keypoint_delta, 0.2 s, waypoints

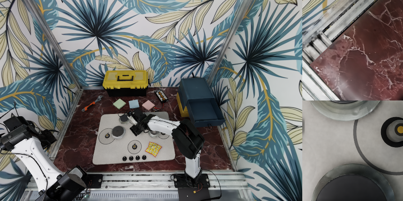R -86 831 421, -33 89 31, 67 0 74, 71. L -513 660 245, -28 93 26, 68 0 73, 52. Camera 888, 1 78 62, 100 -1 0

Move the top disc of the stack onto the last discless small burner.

R500496500502499505496499499 L500500500503501504497500497
